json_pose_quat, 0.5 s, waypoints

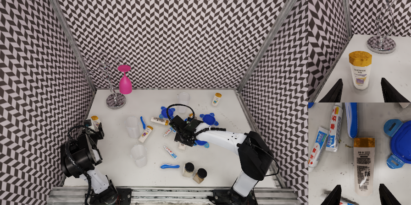R 280 -76 64, 29 -4 -96, -32 -94 -6, 56. L 355 451 93, 96 17 -20, 18 -98 0, 61. Camera -112 75 887, 63 2 -78, 1 -100 -2
{"right": {"position": [0.280, -0.076, 0.064], "rotation": [0.005, -0.975, 0.166, -0.150], "gripper": 0.056}, "left": {"position": [0.355, 0.451, 0.093], "rotation": [0.056, -0.771, -0.069, -0.630], "gripper": 0.061}}

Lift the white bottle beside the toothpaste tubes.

{"right": {"position": [0.264, -0.073, 0.062], "rotation": [-0.019, -0.978, 0.172, -0.120]}, "left": {"position": [0.355, 0.451, 0.094], "rotation": [0.056, -0.771, -0.068, -0.631], "gripper": 0.062}}
